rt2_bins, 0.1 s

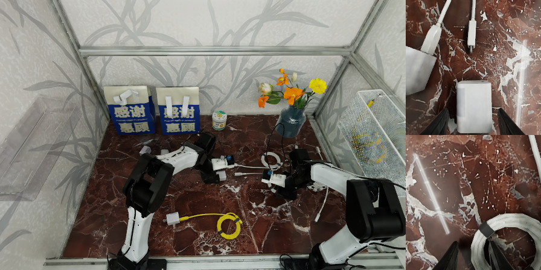R 282 -233 17, 9 32 -94, 94 -33 -2, 37. L 356 20 25, 7 -48 -88, -99 -15 0, 57. Camera -111 84 875, 63 -1 -77, 0 -100 1

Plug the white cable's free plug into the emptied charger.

0 128 128 130 128 128 128 151 127 129 127 129 129 128 99
